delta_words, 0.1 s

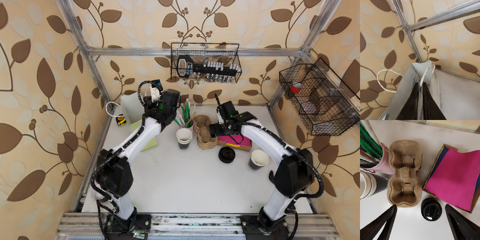R 206 729 517, -11 89 44, 98 2 19, 91. L -162 558 583, -66 21 72, 74 32 59, 5. Camera 893, 0 77 63, 100 0 0

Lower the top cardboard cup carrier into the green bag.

R left 45 up 1 away 27 tipnear 6 cw 1 tipright 2 open 1 L right 2 down 2 tipaway 1 tipright 2 close 5
